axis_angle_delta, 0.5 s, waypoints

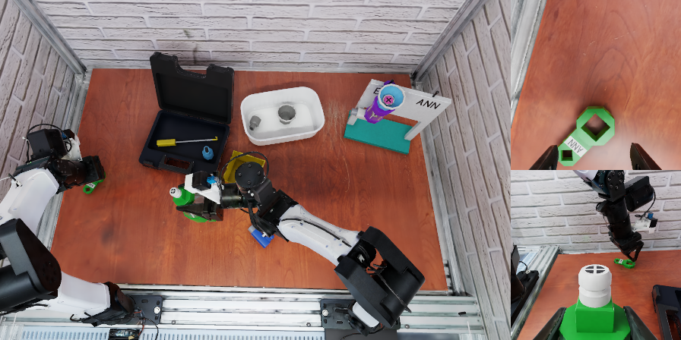R 252 134 207, -2 99 -15, 100 1 -5, 44. L 359 445 57, 32 11 -94, 33 -94 0, 60. Camera 67 -30 911, 34 0 -94, 2 -100 1

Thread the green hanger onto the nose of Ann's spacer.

right position: -0.1 0.1 -1.0; rotation: -0.39 0.09 0.92 0.9; gripper: 0.0
